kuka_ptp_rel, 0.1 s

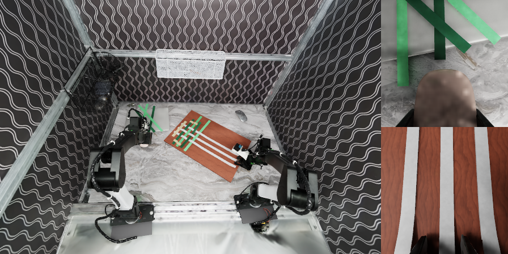R joints -17 70 25 -30 -32 -62, 219 -280 26, 36 44 -82, 76 -65 -2, 34. L joints -6 97 57 -19 4 5, 402 256 62, 51 -11 -86, -19 -98 1, 55. Camera -142 83 885, 59 -11 -80, -12 -99 4

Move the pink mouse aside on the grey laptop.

R: GRIP(34.1)
L: PTP_REL {A1 0.02, A2 1.09, A3 -1.72, A4 2.70, A5 0.05, A6 0.06}
L: GRIP(44.5)
